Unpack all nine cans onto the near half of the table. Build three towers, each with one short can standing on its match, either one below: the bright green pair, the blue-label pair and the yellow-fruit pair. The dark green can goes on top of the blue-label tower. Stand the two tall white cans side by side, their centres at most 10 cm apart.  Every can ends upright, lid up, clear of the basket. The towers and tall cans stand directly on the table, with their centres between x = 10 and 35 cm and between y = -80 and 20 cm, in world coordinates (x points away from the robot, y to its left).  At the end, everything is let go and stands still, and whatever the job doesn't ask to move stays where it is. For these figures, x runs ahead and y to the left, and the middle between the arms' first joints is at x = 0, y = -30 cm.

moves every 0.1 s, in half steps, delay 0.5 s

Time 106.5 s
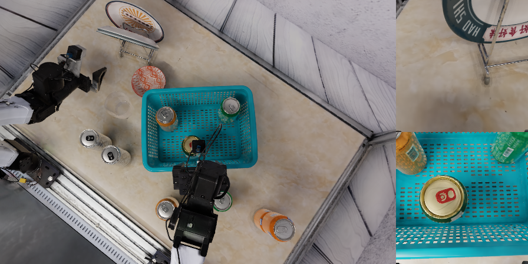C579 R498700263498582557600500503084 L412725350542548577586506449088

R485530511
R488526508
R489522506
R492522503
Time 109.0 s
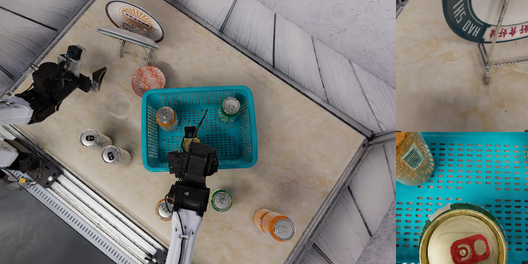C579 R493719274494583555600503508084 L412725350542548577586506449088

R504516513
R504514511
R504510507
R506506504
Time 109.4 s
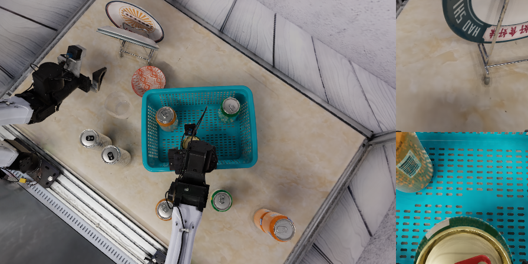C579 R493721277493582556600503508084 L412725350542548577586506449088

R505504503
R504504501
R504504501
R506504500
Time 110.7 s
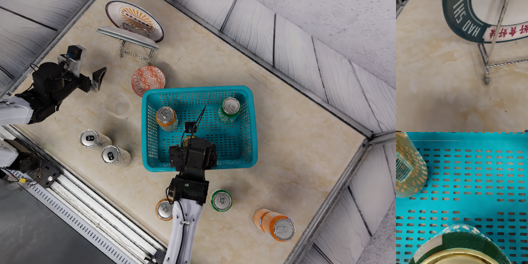C579 R494724278495582556600502507084 L412725350542548577586506449088

R500498500500500500485
R500498500500500500485
R500498500500500500485
R506460506506510498490
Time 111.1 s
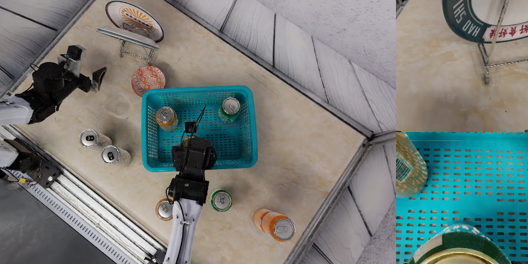C579 R493724278495582556600502507066 L412725350542548577586506449088

R511420513510518499490
R526376515513530500490
R542332518518538498490
R537346521525532498490
R547340501525536498490
R554348478518540498490
R568352444511548501490
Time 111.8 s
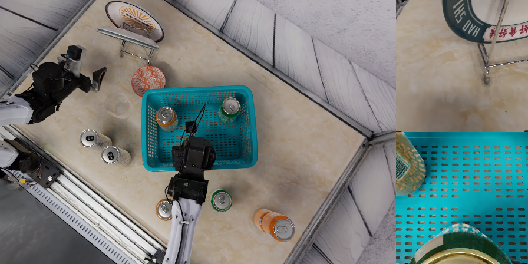C579 R494722277498585553600502502066 L412725350542548577586506449088

R559376455514538497490
R562380433514540497490
R552398428512536498490
R552402423510536499490
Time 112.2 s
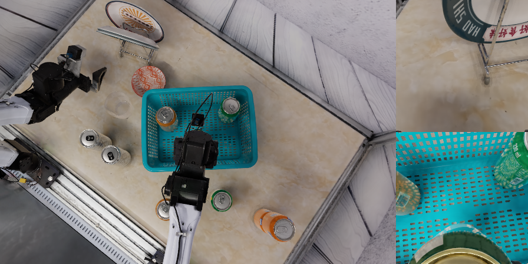C579 R499704279506583555599501487066 L412725350542548577586506449088

R552398423513536496490
R540408444515528495490
R538412445515526495490
R541414440513528496490
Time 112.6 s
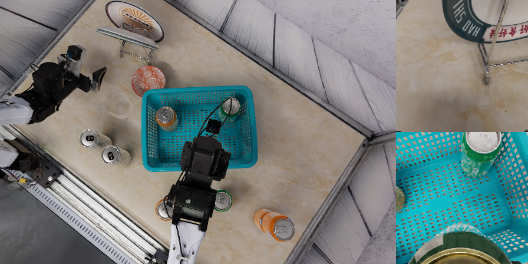C579 R507693270515584552595501470066 L412725350542548577586506449088

R546410430513530494490
R540416442515526493490
R538414439516526490490
R540416436514526491490
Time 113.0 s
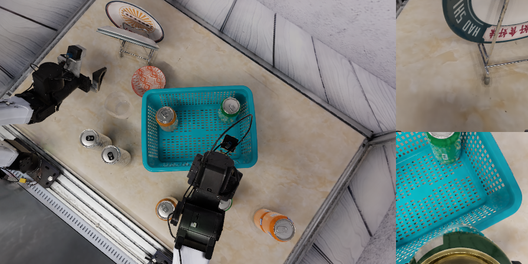C579 R513685260522585548590501457066 L412725350542548577586506449088

R545412428514530491490
R537420441514526491490
R536420437516526490490
R537424433514526491490
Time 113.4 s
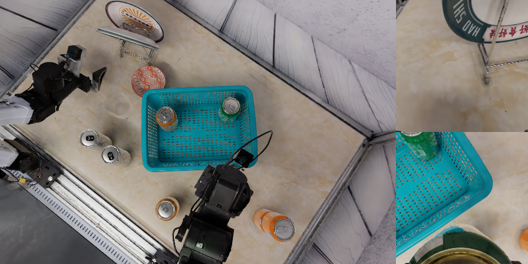C579 R518679251527586544585501447066 L412725350542548577586506449088

R544420424514530491490
R533426440513522489490
R531434441513520489490
R531442441511520490490
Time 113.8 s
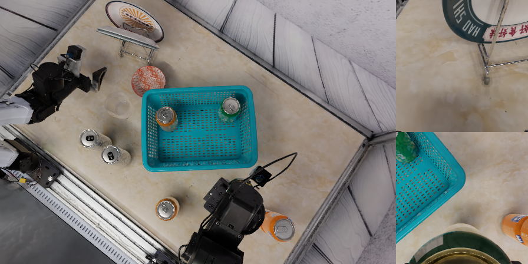C579 R524673243532586540578500437066 L412725350542548577586506449088

R536444437511522490490
R530444446513518487490
R521450461513510487490
R516458472513506487490
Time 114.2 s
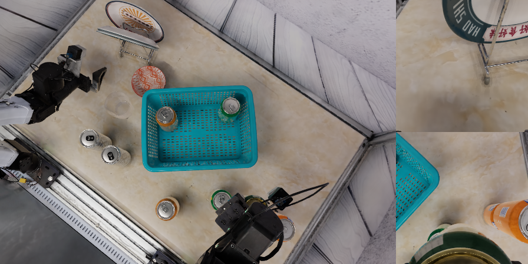C579 R530667234537586535569501427066 L412725350542548577586506449088

R515460476513504487490
R515458480513504487490
R513460483512504485490
R512460485512504485490
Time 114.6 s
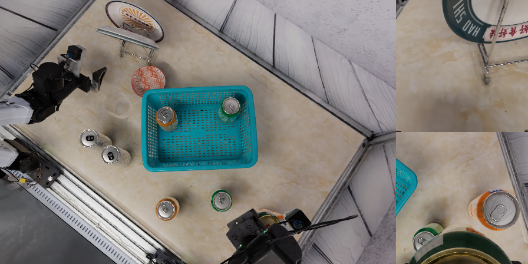C579 R537665225540586530559500419066 L412725350542548577586506449088

R514460485514504485490
R516462484514504485490
R513462487512502485490
R508462493512500485490
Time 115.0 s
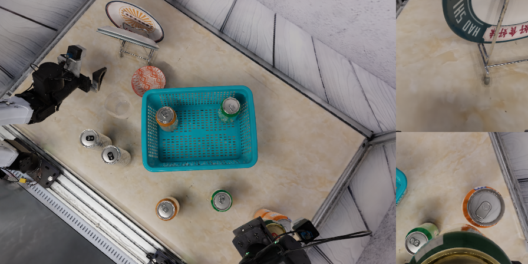C579 R539665221541587528557500418066 L412725350542548577586506449088

R506462498511500484490
R504462499512500485490
R504460499514500485490
R504462501514500485490
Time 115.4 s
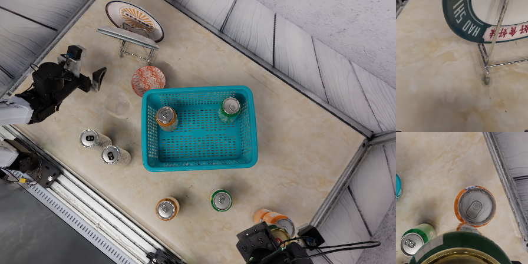C579 R541665219541587527554500416066 L412725350542548577586506449088

R504462501512500485490
R505470503510500486490
R508482506506500492490
R508492506
R506500504
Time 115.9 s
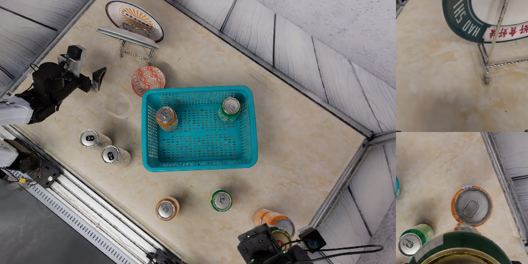C579 R541664218542586528554501416066 L412725350542548577586506449088

R505502503
R505504503
R503504501
R503504501
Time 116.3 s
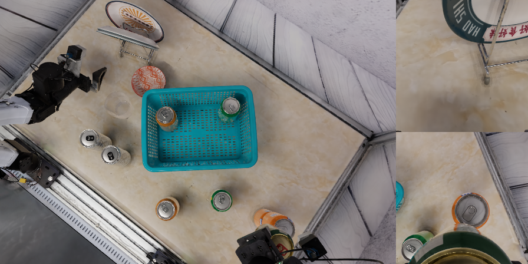C579 R541660218547582532555501416066 L412725350542548577586506449088

R503504501
hold
hold
hold
hold
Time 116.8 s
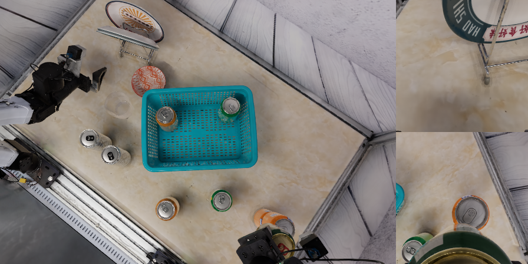C579 R541660219547582532555501416066 L412725350542548577586506449088

R520502504
R540504508
R541504509
R540508512
R534506512
R531504511
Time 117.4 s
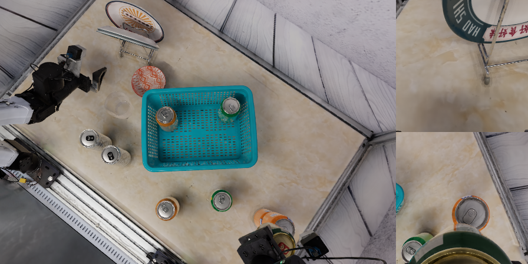C579 R542660219547582532555501416066 L412725350542548577586506449088

R527502510
R518508511
R511510509
R509514508
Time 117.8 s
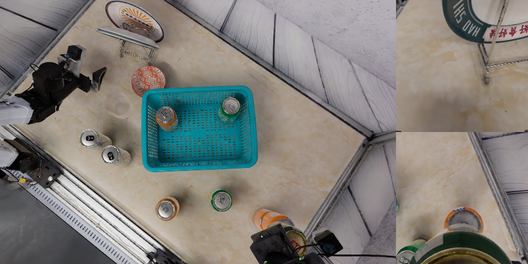C579 R549661220547583530554501416066 L412725350542548577586506449088

R508520504
R503528503
R501530502
R496524501
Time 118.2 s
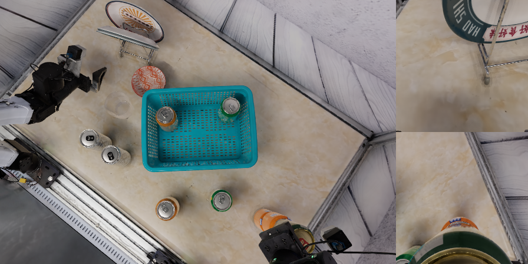C579 R553662221547582531554501416066 L412725350542548577586506449088

R496514499
R494506500
R493502498
R491504499
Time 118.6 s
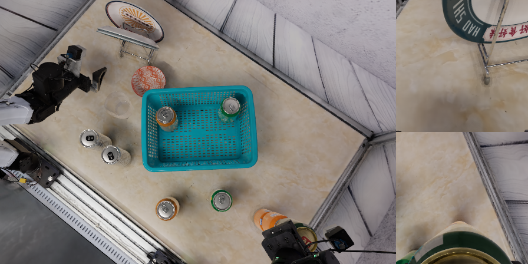C579 R554664221547582531554501416066 L412725350542548577586506449088

R491506497
R491504497
R493498498
R495498497
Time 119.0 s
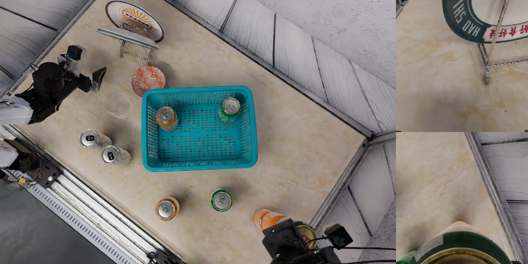C579 R555666222547582531554501416066 L412725350542548577586506449088

hold
hold
hold
hold
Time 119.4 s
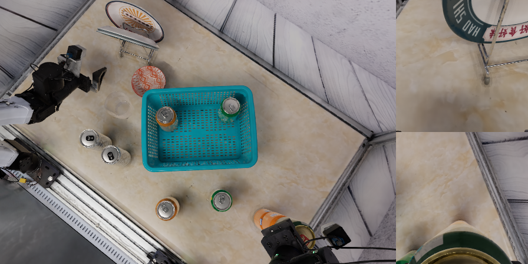C579 R554666221547583531554501416066 L412725350542548577586506449088

hold
R500500500500500500520
R500500500500500500520
R498502501500500500515
R495512497496500506500
R495520497494500508500
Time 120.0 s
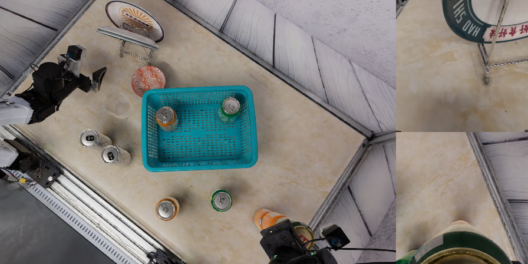C579 R554666221547582532555501416066 L412725350542548577586506449088

R495520497494500508500
R495482497496494506500
R495444497499490503500
R491406503503482497500
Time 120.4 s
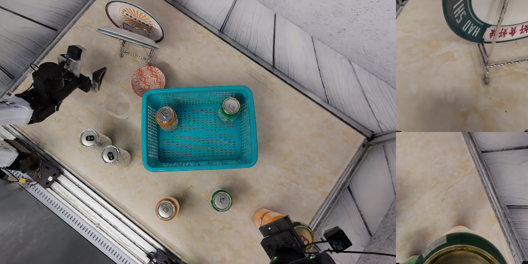C579 R554663222550580534555501416085 L412725350542548577586506449088

R479394505504478494500
R451428523501470497500
R433466539499466503500
R437502538494472508500
R436512549496472508500
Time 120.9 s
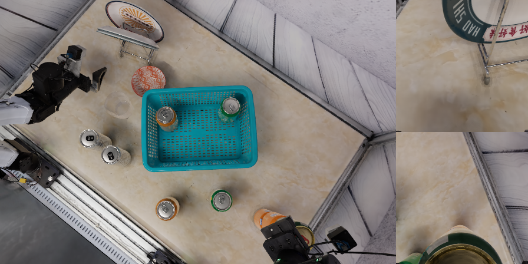C579 R555655222551578536557501418085 L412725350542548577586506449088

R437512553497474505500
R430514561499472504500
R446510541501480502500
R451514537502484499500
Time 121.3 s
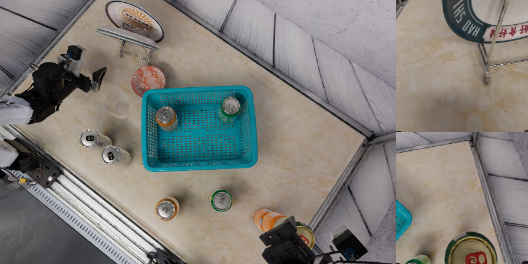C579 R548644226548575545568500427085 L412725350542548577586506449088

R452520539502484499500
R444528553502480499500
R461516542504486499500
R467520541505488496500
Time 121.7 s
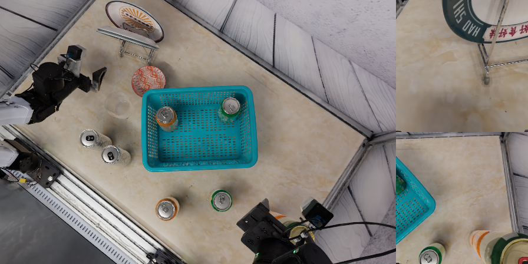C579 R538647235538578550579501439085 L412725350542548577586506449088

R466524543505488496500
R451536550505482496500
R467520539507488496500
R469522540507488496500
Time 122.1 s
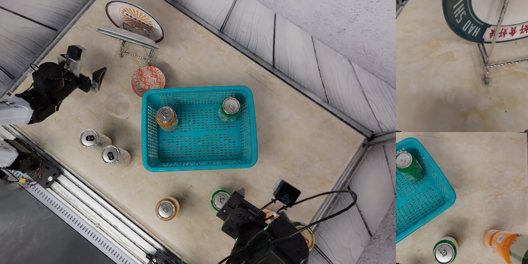C579 R529653241529580553586502449085 L412725350542548577586506449088

R467522545507488496500
R454534551506482498500
R467524541506488498500
R469524540506488498500
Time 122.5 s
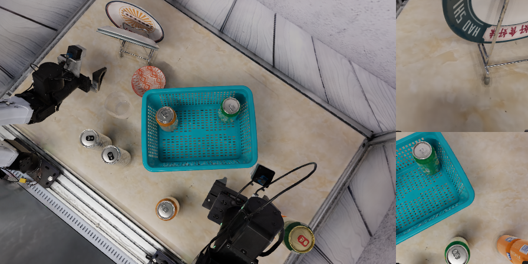C579 R521660247523581554591502459085 L412725350542548577586506449088

R463526546508486497500
R450538553506482498500
R463526540506486498500
R466524543508486497500
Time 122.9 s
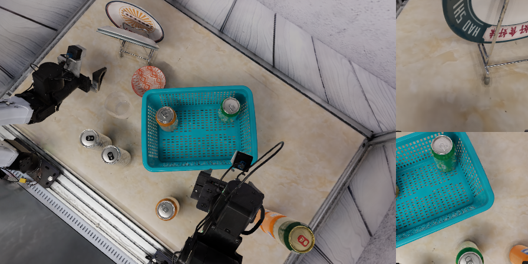C579 R515667253517581555595502468085 L412725350542548577586506449088

R461530549508484497500
R449546555504480499500
R460534545502484499500
R464536550502484499500
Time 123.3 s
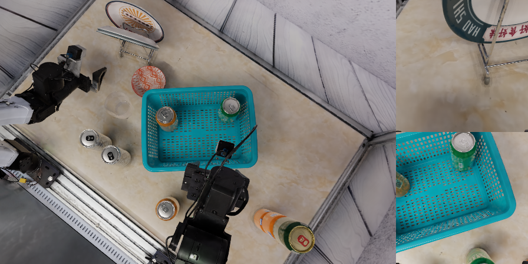C579 R508673259511582556598502478085 L412725350542548577586506449088

R459542554502480499500
R446554558502476499500
R456546546500480500500
R456542546502480499500
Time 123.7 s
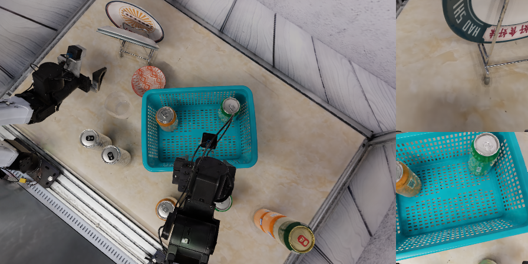C579 R501679265507581558599501487085 L412725350542548577586506449088

R454542551504478499500
R441552558502474499500
R452546546501480502500
R454546545501480502500
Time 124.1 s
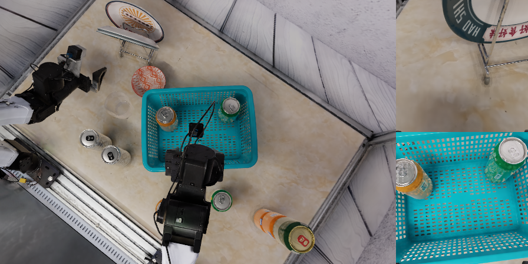C579 R495686271501582557600501496085 L412725350542548577586506449088

R457540542503480501500
R452542546502478499500
R455544541500480500500
R464536531500484500500
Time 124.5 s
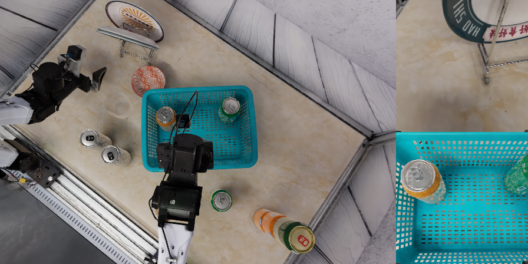C579 R488693277496582557600501507085 L412725350542548577586506449088

R470526525500486500500
R473522522501488502500
R473522520501490502500
R475520519501490502500
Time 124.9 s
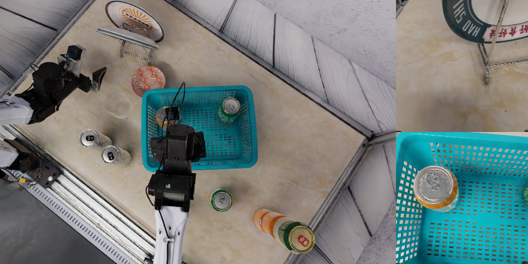C579 R483699283491582556599501515085 L412725350542548577586506449088

R475518519500490500500
R476518516500490500500
R476518516500492500500
R478512516501492502500
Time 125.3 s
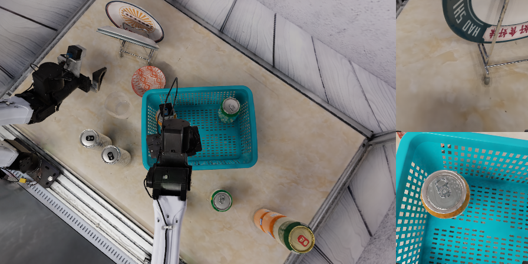C579 R480702285488582556598501520085 L412725350542548577586506449088

R484508514501494502500
R487506511
R489504510
R489502510
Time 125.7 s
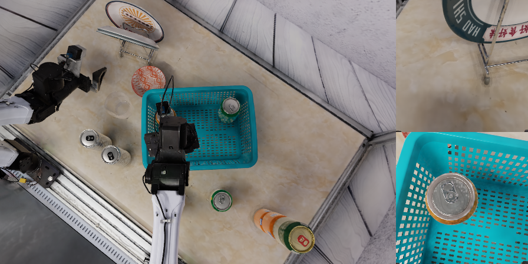C579 R478704287487583555597500523085 L412725350542548577586506449088

R489502510
R489500510
R492498507
R496494506
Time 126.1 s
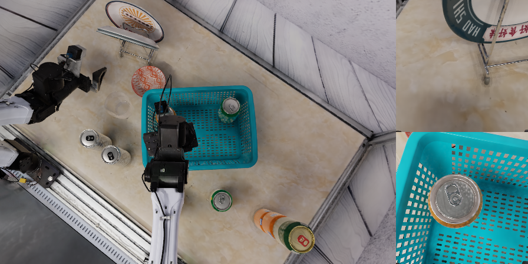C579 R477705287486583554597501524085 L412725350542548577586506449088

R499494503
hold
hold
hold
hold
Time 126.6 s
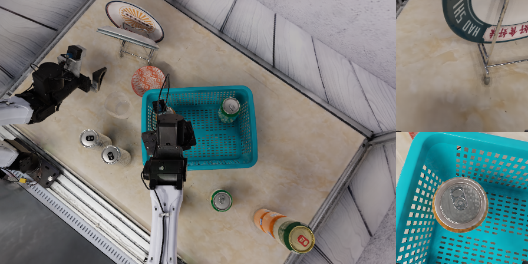C579 R476706288485583554597501525085 L412725350542548577586506449088

R497524516
R492548534
R493552536
R493554536
R495540535
R495534535506502500500
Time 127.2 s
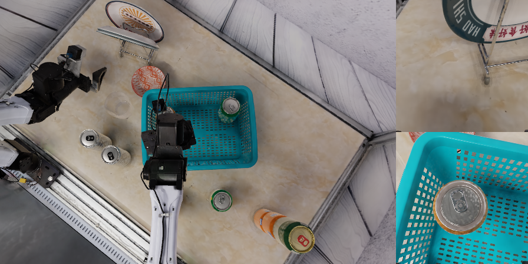C579 R476705289485582555597501526085 L412725350542548577586506449088

R496532533
R499522523
R502520518
R503518516
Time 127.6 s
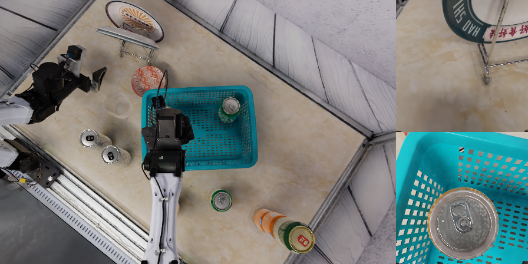C579 R474714294484583553596502527085 L412725350542548577586506449088

R501520516
R501522515
R501520515
R502518512
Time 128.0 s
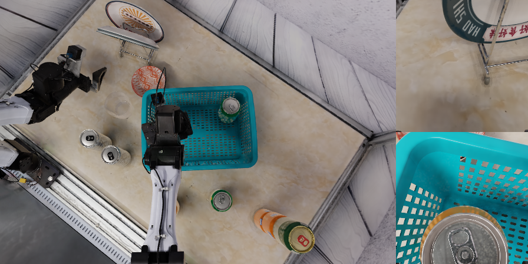C579 R473718298483582555596501528085 L412725350542548577586506449088

R504514511500506500500
R505510509500506500500
R504508507500506500500
R506506504498506501500
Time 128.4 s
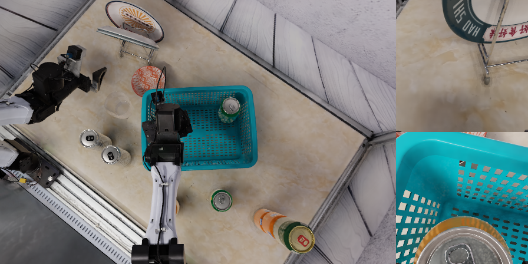C579 R472721299483582555596501528085 L412725350542548577586506449088

R505506503498506501500
R504508501498506501500
R506510498497506499500
R506510498
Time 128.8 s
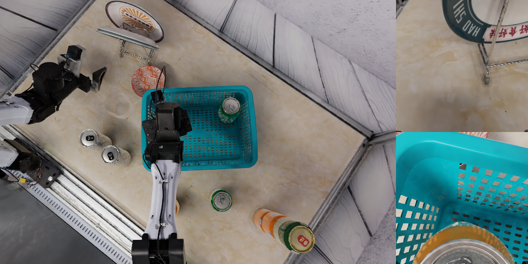C579 R472722301483582555596501528085 L412725350542548577586506449088

R504508499
R503506497
R501504497
hold
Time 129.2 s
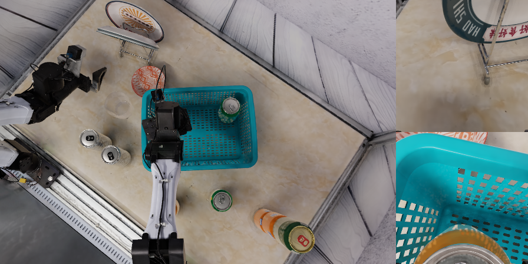C579 R472722301483581556596501527085 L412725350542548577586506449088

hold
hold
hold
hold
